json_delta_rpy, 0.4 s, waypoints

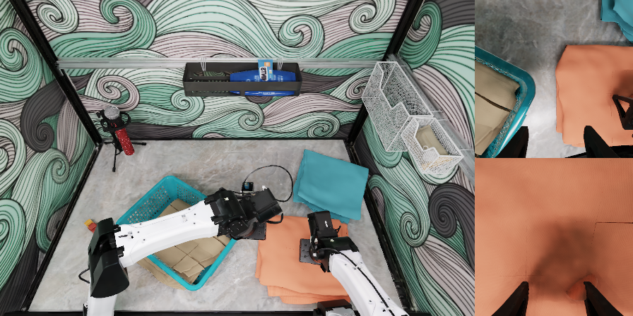R 205 -300 46, 34 -8 -94, -14 -99 3, 56. L 229 -98 172, 38 -19 -91, -13 -98 16, 56. Camera -125 -63 890, 65 0 -76, 0 -100 0

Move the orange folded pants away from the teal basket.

{"right": {"position": {"x": -8.4, "y": -14.9, "z": 38.3}, "rotation": {"roll": 1.6, "pitch": 0.6, "yaw": 2.6}}, "left": {"position": {"x": -1.5, "y": -5.8, "z": -5.8}, "rotation": {"roll": 2.9, "pitch": -1.5, "yaw": 1.3}}}
